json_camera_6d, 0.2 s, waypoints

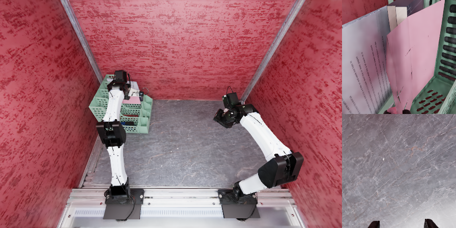R 281 41 821, -11 22 97, 84 54 -2, 39. L -304 -146 951, -16 -4 99, -12 99 2, 8. Camera 890, 1 -63 -78
{"right": {"position": [0.281, 0.041, 0.821], "rotation": [0.525, -0.815, 0.245, 0.844, 0.537, -0.025], "gripper": 0.039}, "left": {"position": [-0.304, -0.146, 0.951], "rotation": [0.980, 0.117, 0.159, -0.123, 0.992, 0.024], "gripper": 0.008}}

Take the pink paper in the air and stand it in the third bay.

{"right": {"position": [0.281, 0.041, 0.821], "rotation": [0.531, -0.814, 0.234, 0.840, 0.541, -0.026], "gripper": 0.040}, "left": {"position": [-0.327, -0.149, 0.959], "rotation": [0.982, 0.131, 0.139, -0.139, 0.989, 0.045], "gripper": 0.000}}
